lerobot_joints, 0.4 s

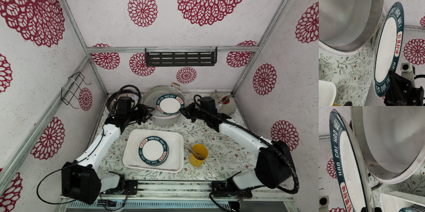R joints 26 87 63 -8 -23 79, 372 -47 228, 55 70 -46, -28 -36 -89, 4. L joints -12 73 60 -21 35 -70, 337 130 257, 54 -71 -45, 29 -35 89, 39. Camera -122 61 857, 64 3 -76, 2 -100 -2
{"right_j1.pos": 25.7, "right_j2.pos": 87.1, "right_j3.pos": 63.0, "right_j4.pos": -7.6, "right_j5.pos": -22.9, "right_j6.pos": 78.6, "right_grip.pos": 5, "left_j1.pos": -11.7, "left_j2.pos": 73.3, "left_j3.pos": 59.5, "left_j4.pos": -20.6, "left_j5.pos": 35.4, "left_j6.pos": -70.0, "left_grip.pos": 42}

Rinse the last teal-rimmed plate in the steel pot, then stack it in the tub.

{"right_j1.pos": 25.7, "right_j2.pos": 87.1, "right_j3.pos": 63.1, "right_j4.pos": -7.6, "right_j5.pos": -22.8, "right_j6.pos": 78.6, "right_grip.pos": 0, "left_j1.pos": -15.8, "left_j2.pos": 80.3, "left_j3.pos": 60.7, "left_j4.pos": -13.8, "left_j5.pos": 32.0, "left_j6.pos": -72.7, "left_grip.pos": 42}
